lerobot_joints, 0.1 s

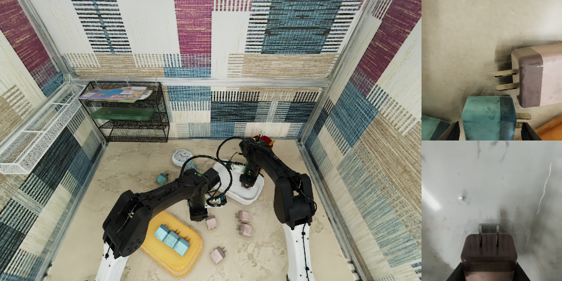R joints 13 131 111 -69 1 -47, 437 -210 40, 1 -1 -100, 86 -50 1, 40. L joints -43 124 99 -65 -1 38, 299 21 35, -2 1 -100, -99 -15 1, 58. Camera -44 -18 840, 69 -2 -73, -2 -100 1
{"right_j1.pos": 13.0, "right_j2.pos": 130.7, "right_j3.pos": 111.4, "right_j4.pos": -69.5, "right_j5.pos": 0.6, "right_j6.pos": -47.3, "right_grip.pos": 44, "left_j1.pos": -43.3, "left_j2.pos": 124.2, "left_j3.pos": 98.7, "left_j4.pos": -65.1, "left_j5.pos": -0.6, "left_j6.pos": 37.8, "left_grip.pos": 63}

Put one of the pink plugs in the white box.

{"right_j1.pos": 12.9, "right_j2.pos": 130.8, "right_j3.pos": 109.7, "right_j4.pos": -69.0, "right_j5.pos": 0.5, "right_j6.pos": -47.4, "right_grip.pos": 0, "left_j1.pos": -43.3, "left_j2.pos": 124.2, "left_j3.pos": 98.7, "left_j4.pos": -65.1, "left_j5.pos": -0.6, "left_j6.pos": 37.7, "left_grip.pos": 63}
